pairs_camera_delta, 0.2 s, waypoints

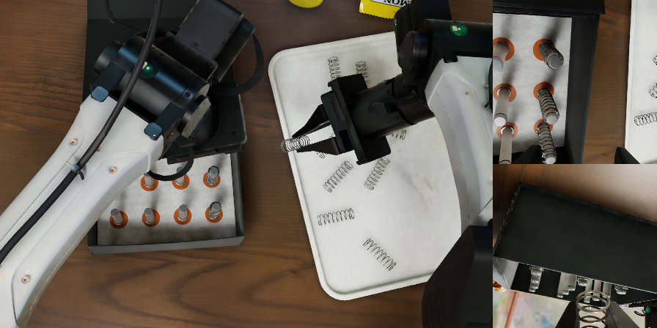R 72 -29 791, -72 28 63, 34 94 -4, 14. L -38 -32 741, 19 14 97, 97 -18 -17, 37. Camera 872, 11 -24 -96

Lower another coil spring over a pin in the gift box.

R: position x=-28 y=+21 z=-29 rotation rx=-9.9 ry=-5.4 rz=+7.5 grip=-14 | L: position x=+8 y=+20 z=-43 rotation rx=-2.0 ry=+9.9 rz=-4.3 grip=+3
